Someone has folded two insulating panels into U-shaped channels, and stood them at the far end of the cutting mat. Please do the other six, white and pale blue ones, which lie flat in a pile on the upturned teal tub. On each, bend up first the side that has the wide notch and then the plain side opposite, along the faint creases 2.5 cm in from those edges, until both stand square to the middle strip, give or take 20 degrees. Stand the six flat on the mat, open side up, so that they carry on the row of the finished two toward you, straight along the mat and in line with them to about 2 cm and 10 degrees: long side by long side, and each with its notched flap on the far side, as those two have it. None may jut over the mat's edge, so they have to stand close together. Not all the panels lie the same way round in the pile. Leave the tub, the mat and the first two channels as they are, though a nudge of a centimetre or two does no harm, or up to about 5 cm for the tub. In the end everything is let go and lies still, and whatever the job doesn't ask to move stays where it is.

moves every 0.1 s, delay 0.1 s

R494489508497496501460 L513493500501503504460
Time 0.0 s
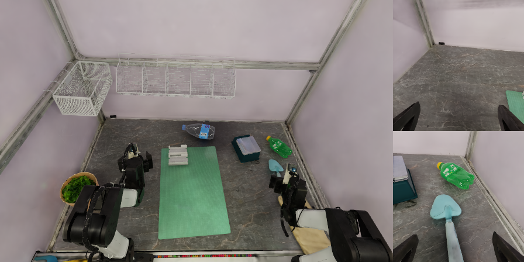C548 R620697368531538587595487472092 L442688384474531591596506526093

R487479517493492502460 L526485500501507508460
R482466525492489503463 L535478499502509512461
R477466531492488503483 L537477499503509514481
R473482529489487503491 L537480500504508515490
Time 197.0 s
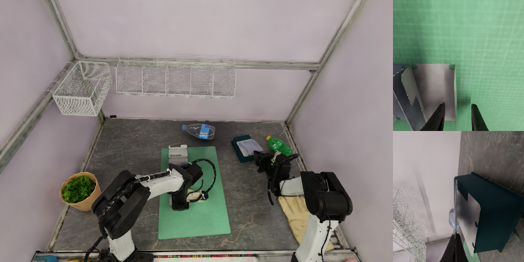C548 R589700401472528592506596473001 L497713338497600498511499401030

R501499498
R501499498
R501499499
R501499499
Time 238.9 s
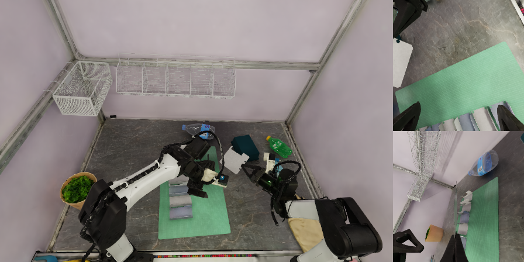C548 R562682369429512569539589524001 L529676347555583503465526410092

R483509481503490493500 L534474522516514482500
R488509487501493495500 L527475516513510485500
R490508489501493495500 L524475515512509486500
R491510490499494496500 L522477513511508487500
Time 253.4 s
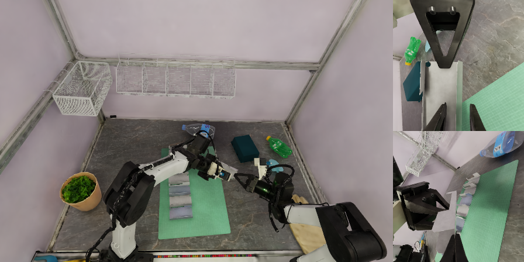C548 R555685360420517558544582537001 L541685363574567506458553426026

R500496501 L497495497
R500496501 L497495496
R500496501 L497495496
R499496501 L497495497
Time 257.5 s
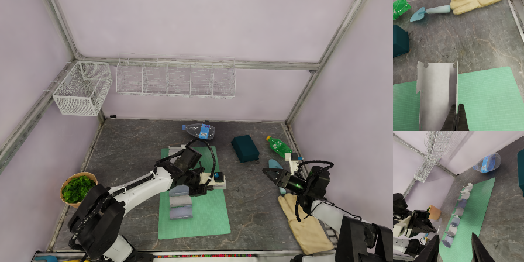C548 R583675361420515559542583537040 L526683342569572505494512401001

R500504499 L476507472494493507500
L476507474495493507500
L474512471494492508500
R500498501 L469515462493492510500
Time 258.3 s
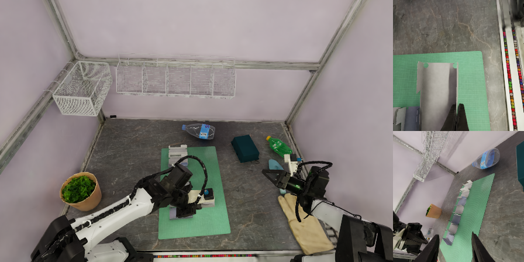C548 R583676361420516558542584535040 L514685323562578504503502400001

L475515474497494508500
L474517476497494509500
L473523475498495510500
L468528467498496511500
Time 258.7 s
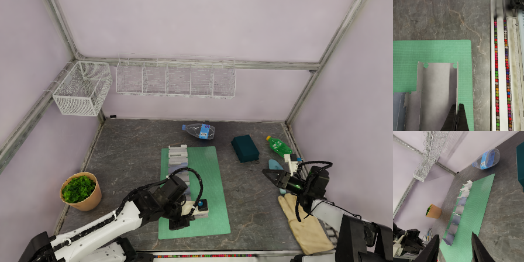C548 R583676361420516558542584535040 L508687314558581504506500400001

L469534470498496511500
L473540476498495511500
L476544482498494512500
L482533490500495509500
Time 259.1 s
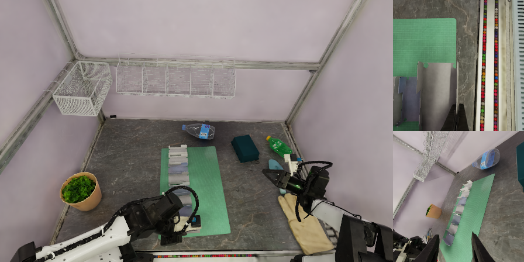C548 R583676361420516558542584535040 L501698303551586501506497400001

L490526503502495505500
L496522511503495502500
L497525512503497501500
L497519511503498501500
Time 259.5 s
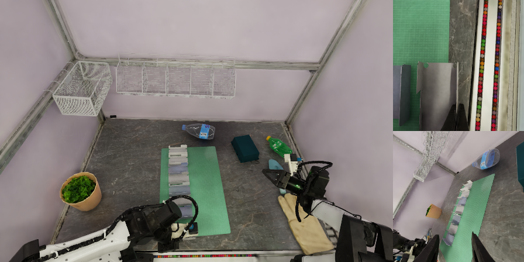C548 R583676361420516558542584536040 L499704302549587502509497400001

L498515512504499501500
L499511512504500500500
L498512511503501500500
L497512510
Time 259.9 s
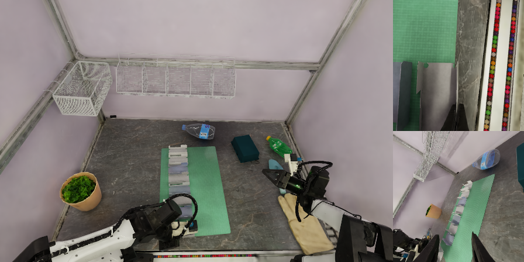C548 R583676361420515558542583536040 L498708306547588503512497401001

L497511508502502500500
L498510507502502500500
L497511506502502501500
L497510504502502501500
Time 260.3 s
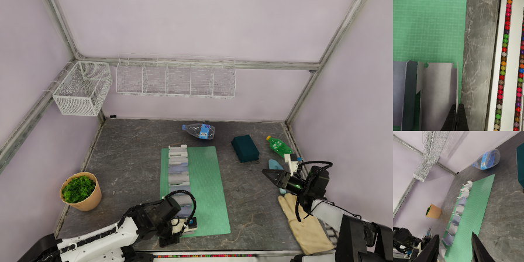C548 R583676361420515558542583536040 L498709308548588504512498401001

L497508502502502501500
L497506500
L497506500
L496506499
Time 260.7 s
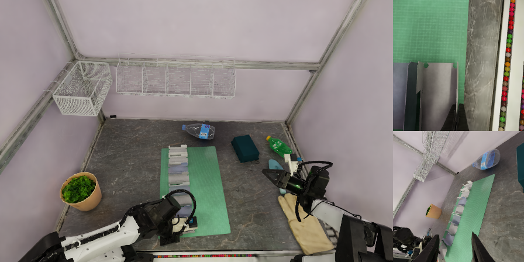C548 R583676361420515558542583536040 L499710309548587505512499401001

L496507499
L496506499
L497503500
hold
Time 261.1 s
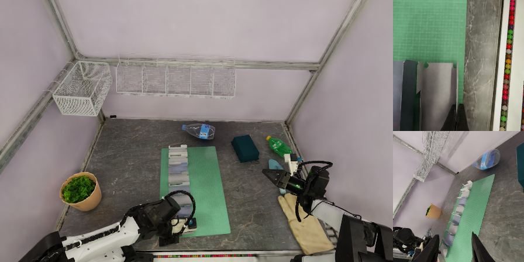C548 R583676361420515558542584536040 L498711308547588504511499401001

hold
hold
L499499502
L499498504
L499499504
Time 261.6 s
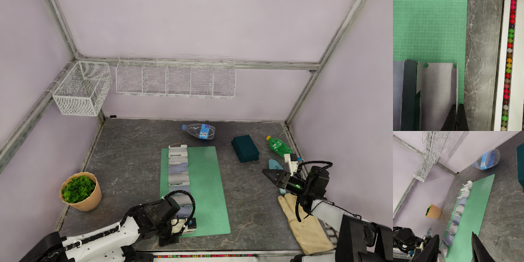C548 R583676361420515558542584536040 L497711309547588505511500401001

L499501504
L501500502
L502499501
L503498500
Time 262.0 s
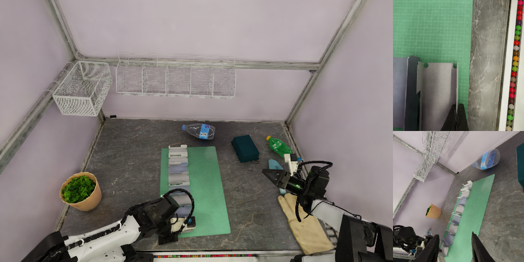C548 R583676361420515558542584536040 L497712310546588505511500401001

L503498500
L502498500
L502498500
L502498500
L502498500
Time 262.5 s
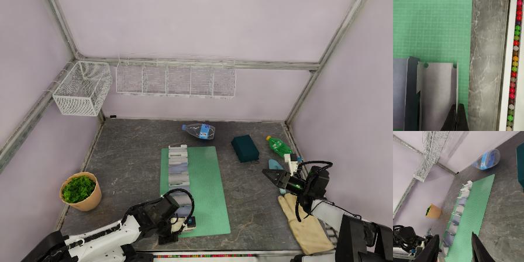C548 R583676361420515558542584536040 L497712310547588505511500401001

L502498500
L501498501
L501498501
L501498501
L501498501
L501498501
L501498501
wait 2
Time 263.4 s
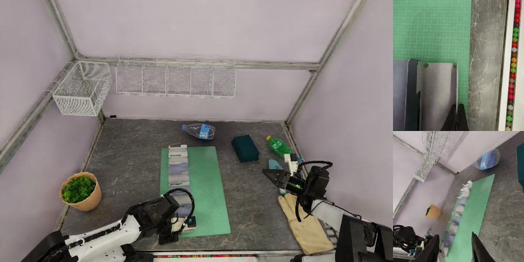C548 R583676361420515558542584536040 L497711310547588505511500401001

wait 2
L500504500
L500507500
L500507500499500500530
L499507499500500500530
L498506499500500500519
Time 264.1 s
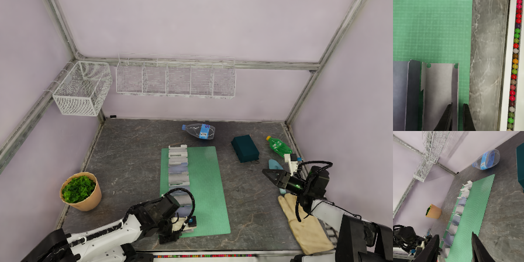C548 R583676361420515558542584536040 L498712311547588505511499401029

L498506498
L497494497
L497481497
L497469497
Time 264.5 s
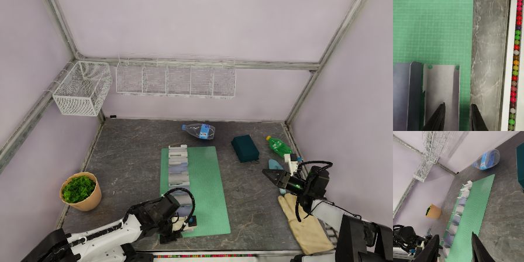C548 R583676361420515558542584536040 L498710311548588505511500401030

L498462498
L484457499497500503500
L469454499496500504500
L458462501496501504500
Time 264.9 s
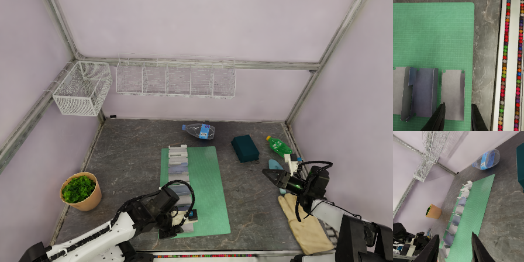C548 R583676361420515558542584536040 L497694315550586509514503401030

L454475497495504504500
L456488492493507505500
L468494488493509504500
L476493488495510502500
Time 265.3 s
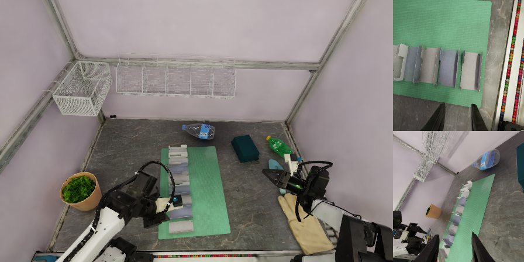C548 R583676361420515558542584536040 L483686320548587512519504402030

L480496489496509501500
L481496492496507500500
L484496493497507499500
L489496493497507499500
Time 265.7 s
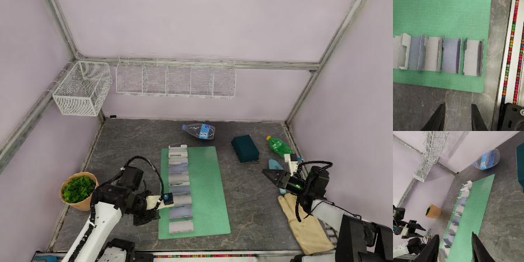C548 R583676361420515558542584536040 L476684320547588510516503401030

L492496492497506499500
L494496492497506498500
L494496493496504498500
L494497493496504498500
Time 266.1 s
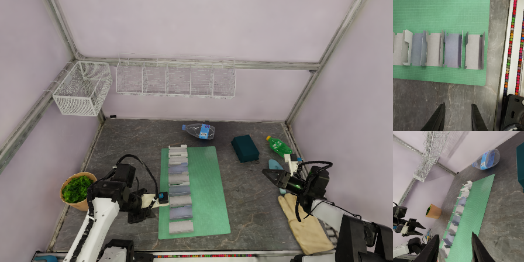C548 R583676361420515558542584536040 L472684321546588509513503401030

L495497493496503498500
L498497492496503498500
L501497492496503498500
L503498491496503498500
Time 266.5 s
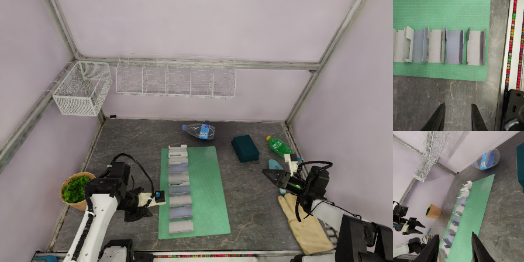C548 R583676361420515558542584536040 L470683322546588508511503401030

L503498491496502498500
L503499491496501498500
L503499492496501498500
L502499493497500498500
